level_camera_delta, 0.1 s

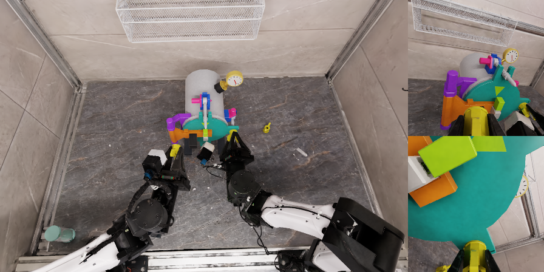R 91 634 319, -1 1 100, 42 -91 2, 21. L -72 555 235, 19 0 98, 96 -22 -18, 21. Camera 838, 0 89 45, 100 0 0

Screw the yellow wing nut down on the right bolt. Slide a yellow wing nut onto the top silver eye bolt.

R500500500500500500489 L500500500500500500489
